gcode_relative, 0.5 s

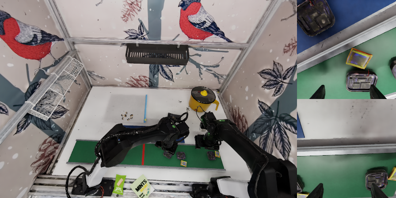R 205 -278 78, 0 -1 -100, -4 -100 1, 64. L 191 -67 63, 1 -3 -100, -45 -89 2, 63. Camera -82 29 809, 66 2 -75, 4 -100 1

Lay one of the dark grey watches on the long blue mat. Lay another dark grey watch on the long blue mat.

T1 G91 G1 X-15.3 Y-33.4 Z-0.8 A-0.3 B0.1 C0.0 S64.0
T2 G91 G1 X-8.1 Y-15.5 Z-4.2 A0.0 B0.1 C-2.3 S63.7
